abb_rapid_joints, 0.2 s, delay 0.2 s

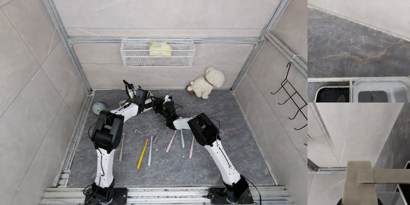R joints 34 149 95 52 -2 90, 564 82 99, 81 59 -3, -2 -2 -100, 33. L joints -20 120 85 -9 -36 -30, 541 214 118, 74 35 -58, 43 -90 0, 24. Camera -122 86 885, 64 -1 -77, -1 -100 1
T_ROB_R: MoveAbsJ [34.2,149.3,95.4,52.3,-2.3,90.4], vmax, fine, tool0;
T_ROB_R: g_MoveTo 32.9;
T_ROB_L: MoveAbsJ [-20.2,120.1,84.5,-9.5,-35.8,-30.0], vmax, fine, tool0;
T_ROB_L: g_MoveTo 23.6;

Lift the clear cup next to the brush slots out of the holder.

T_ROB_R: MoveAbsJ [34.2,149.2,95.4,52.2,-2.2,90.3], vmax, fine, tool0;
T_ROB_R: g_MoveTo 19.7;
T_ROB_L: MoveAbsJ [-19.7,120.4,84.5,-9.2,-35.7,-29.9], vmax, fine, tool0;
T_ROB_L: g_MoveTo 0.0;
